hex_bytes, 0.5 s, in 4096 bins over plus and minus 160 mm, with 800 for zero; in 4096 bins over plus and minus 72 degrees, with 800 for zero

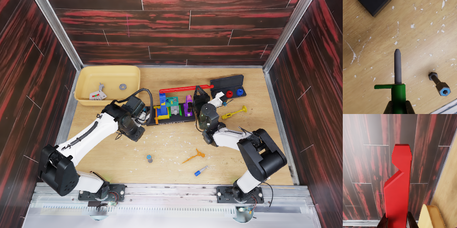R 114 763 557, -12 0 99, 2 100 0, 20. L -164 848 368, 11 99 11, 82 -2 -57, 14. Camera 981, -1 87 49, 100 1 0

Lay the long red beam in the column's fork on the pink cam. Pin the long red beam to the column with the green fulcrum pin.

800800800800800800FFF9FB9E36D98FC8C86D3FFF
